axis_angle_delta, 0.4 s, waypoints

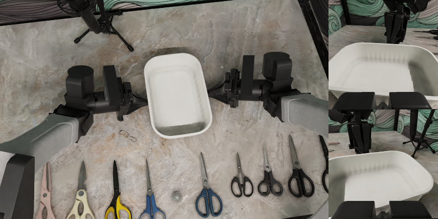R 412 -155 34, 29 92 -26, 96 -29 3, 0. L 408 21 34, 10 -95 -28, -99 -11 2, 0. Camera 139 6 735, 33 -5 -94, -14 -99 0

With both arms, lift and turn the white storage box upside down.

right position: -1.4 1.6 3.0; rotation: 0.90 0.23 0.37 6.1
left position: -1.0 -1.6 2.8; rotation: -0.85 0.11 -0.52 6.9
